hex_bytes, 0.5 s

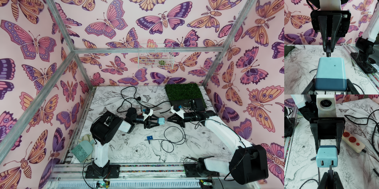R 174 678 375, -87 47 13, 19 8 98, 8. L 103 712 379, 99 -2 -15, -16 -9 -98, 40. Camera 871, 0 75 66, 100 0 0

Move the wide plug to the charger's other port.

8648247D48168027C7FFF7FF803803800800800FFF
